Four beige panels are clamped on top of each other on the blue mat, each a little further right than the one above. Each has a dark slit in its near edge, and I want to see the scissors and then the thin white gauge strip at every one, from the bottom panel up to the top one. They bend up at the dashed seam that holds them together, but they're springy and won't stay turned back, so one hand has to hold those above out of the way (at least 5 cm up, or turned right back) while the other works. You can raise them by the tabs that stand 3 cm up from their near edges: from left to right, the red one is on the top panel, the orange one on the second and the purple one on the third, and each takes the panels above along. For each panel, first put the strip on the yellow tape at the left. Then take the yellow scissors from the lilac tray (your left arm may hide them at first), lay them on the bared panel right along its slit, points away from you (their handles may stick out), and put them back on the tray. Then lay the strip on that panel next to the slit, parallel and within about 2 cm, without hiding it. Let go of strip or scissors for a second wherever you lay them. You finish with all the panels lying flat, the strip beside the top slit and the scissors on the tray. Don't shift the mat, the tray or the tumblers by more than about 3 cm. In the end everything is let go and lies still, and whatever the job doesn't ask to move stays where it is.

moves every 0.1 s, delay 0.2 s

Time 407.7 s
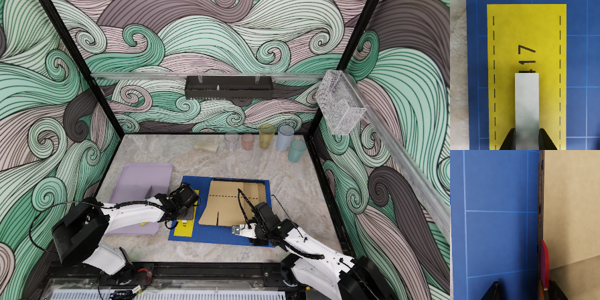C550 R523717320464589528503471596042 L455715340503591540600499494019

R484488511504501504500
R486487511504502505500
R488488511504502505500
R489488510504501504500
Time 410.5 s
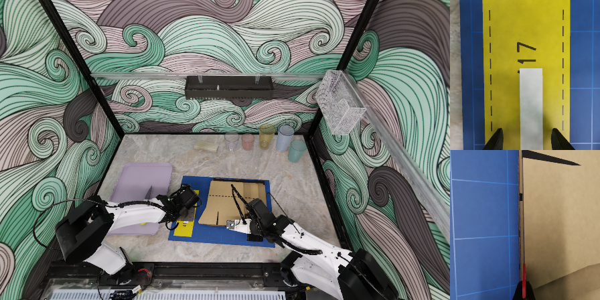C550 R518711323462587531505469595002 L455718340503592540600500494040

R500464513 L489458504
R500463516 L479467502
R501463521 L466481500498501502507
R500465524 L461488500498502502507
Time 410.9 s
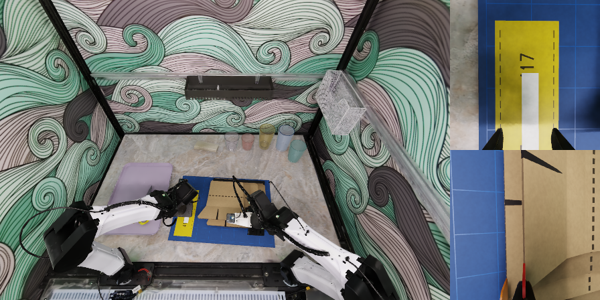C550 R518699326462587531505469595002 L453707342504591542600498496040

R500468528 L457494500498503502508
R500471530 L457498498498504503505
R500475532 L459499499499505502505
R500478534 L461499500499505501500
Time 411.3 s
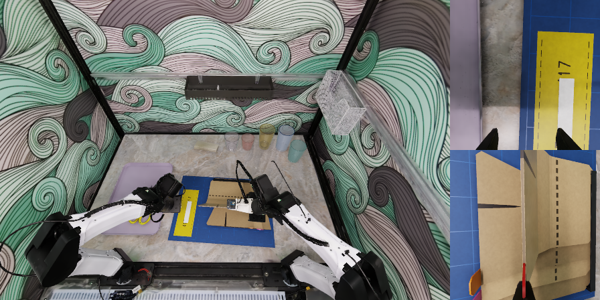C550 R518690335462587532506468594001 L441705344502591541600498499049

R500483536 L461499502500506501500
R500487537 L463500503501506501500
R500493537 L464501504501507500500
R500496536 L465501505502507500500
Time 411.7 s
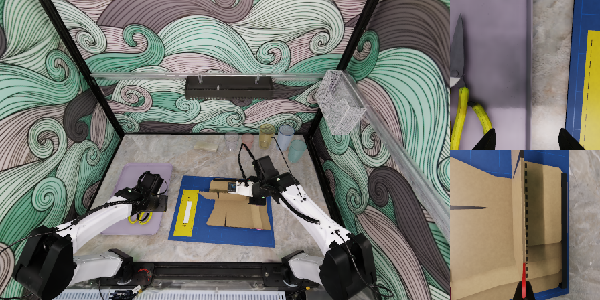C550 R519683349462587532506467594001 L424706344500592539600500501052

R500501534 L466500508502507500500
R499504532 L469500508503508500500
R499503521 L482498508504508499500
R498505519 L487499506503508499500
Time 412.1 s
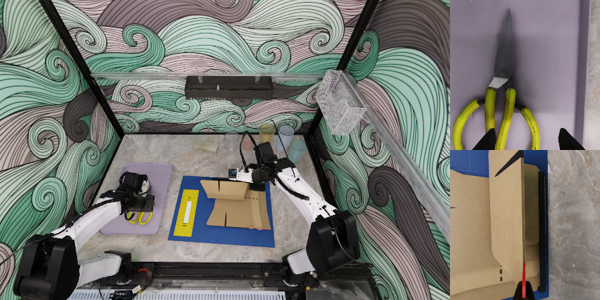C550 R520683360462587532506468595001 L411708345498593537600501501052

R498506518 L491500506503507499500
R498506517 L492500505502505499500
R498507515 L496499504502504500500
R498506512 L501498504502504499500
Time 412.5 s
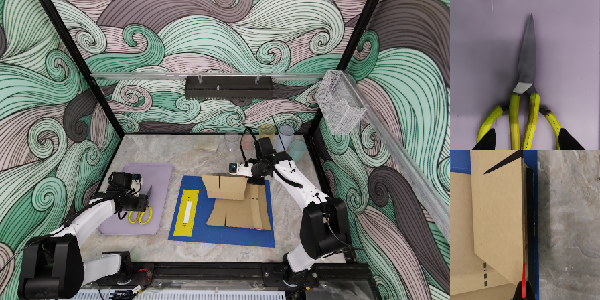C550 R520685367462587531506468595002 L405708346500592538600501498052

R498505511 L503497504502503499500
R498505509 L503497503502502499500
R498505508 L502497503
R498505506 L502497503
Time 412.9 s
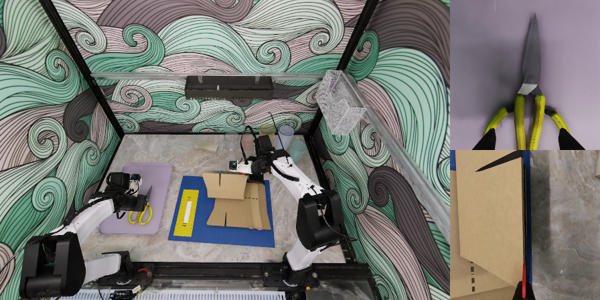C550 R520687372462587532506468595002 L404709346501592538600501496052

R498505506 L502497503
R498505506 L502498502
R497504504 L501498502
R497502502 L501498501
